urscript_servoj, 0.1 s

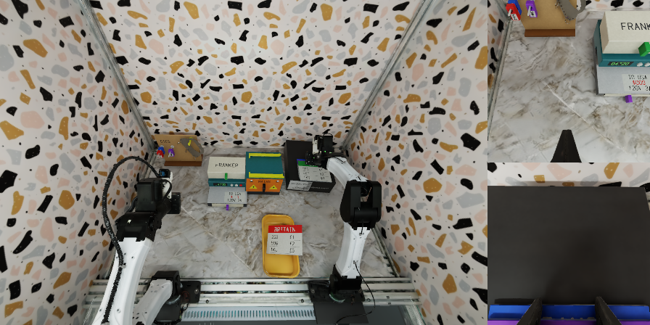R joints -1 124 99 -25 2 3, 572 -314 110, 65 -5 -76, -8 -100 -1, 50. L joints 0 53 59 -51 0 0, 268 305 248, 71 0 -71, 0 -100 0, 0. Camera -100 59 905, 63 -2 -78, -1 -100 2
servoj([-0.0116, 2.1602, 1.7287, -0.4306, 0.0431, 0.0609]) # right
rq_move(121) # right
servoj([-0.0070, 0.9190, 1.0253, -0.8917, -0.0013, -0.0001]) # left
rq_move(255) # left

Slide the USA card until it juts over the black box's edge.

servoj([-0.0115, 2.1708, 1.8358, -0.5807, 0.0450, 0.0591]) # right
rq_move(120) # right
